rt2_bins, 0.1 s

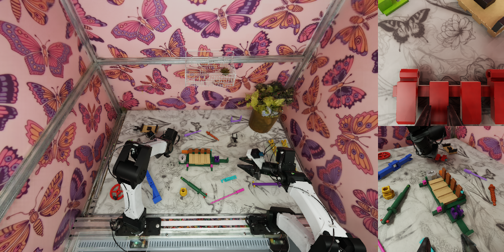R 229 -176 176, 43 82 -36, 89 -45 4, 31. L 401 268 28, 44 49 -75, 71 -70 -3, 20. Camera -120 61 885, 63 1 -78, -1 -100 -2

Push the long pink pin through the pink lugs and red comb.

0 126 127 125 120 130 135 170 122 123 136 127 130 122 255
